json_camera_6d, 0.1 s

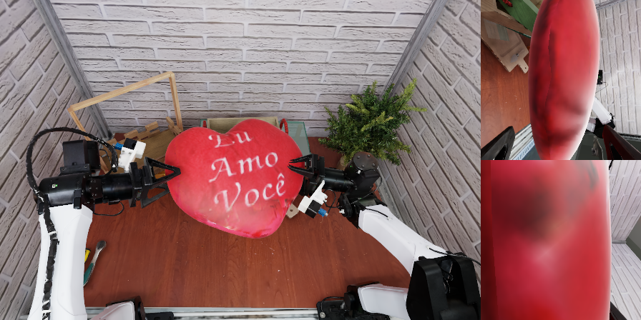R 121 31 722, -98 -17 6, 6 -60 -80, 63. L -164 49 631, 85 -8 51, 41 -50 -77, 87. Camera 883, 4 -63 -77
{"right": {"position": [0.121, 0.031, 0.722], "rotation": [-0.167, 0.780, -0.604, 0.058, -0.603, -0.795], "gripper": 0.063}, "left": {"position": [-0.164, 0.049, 0.631], "rotation": [-0.318, -0.865, 0.389, 0.411, -0.495, -0.765], "gripper": 0.087}}

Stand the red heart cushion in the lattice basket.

{"right": {"position": [0.121, 0.031, 0.722], "rotation": [-0.167, 0.780, -0.604, 0.058, -0.603, -0.795], "gripper": 0.023}, "left": {"position": [-0.153, 0.030, 0.649], "rotation": [-0.350, -0.871, 0.344, 0.433, -0.477, -0.765], "gripper": 0.080}}
